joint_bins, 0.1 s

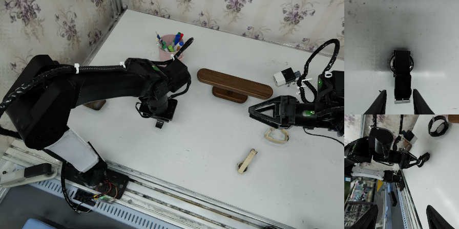R joints 12 90 59 -37 -73 1, 258 -78 193, -10 96 -27, 42 -20 -89, 67. L joints -31 87 53 -48 -6 -32, 244 181 48, 16 3 -99, 5 -100 -3, 38. Camera -100 14 714, 47 17 -87, 33 -94 -1

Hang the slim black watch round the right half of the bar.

128 128 128 128 128 128 184 128 129 127 130 128 128 103
